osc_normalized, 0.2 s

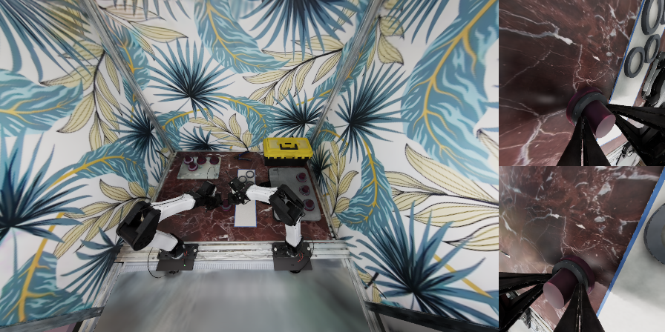R 266 43 33, 10 49 -87, 20 -86 -46, 0. L 253 102 37, 23 -45 -87, 22 -84 49, 0. Camera -110 -56 888, 62 -2 -79, -2 -100 2

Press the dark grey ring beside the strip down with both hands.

[-0.005, -0.007, -0.035, -0.002, 0.004, 0.001, 1.00, 0.001, 0.002, -0.031, 0.000, 0.000, 0.000, 1.00]
